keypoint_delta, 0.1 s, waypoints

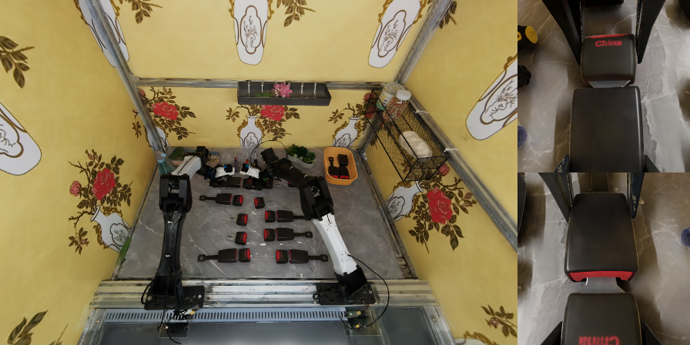R -33 883 638, -69 72 7, 10 1 99, 51. L -138 876 645, 74 67 4, -5 12 -99, 49. Camera 899, 1 78 63, 100 -1 0

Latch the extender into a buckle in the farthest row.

R509498501508507523506509480 L493502502498502522494505485
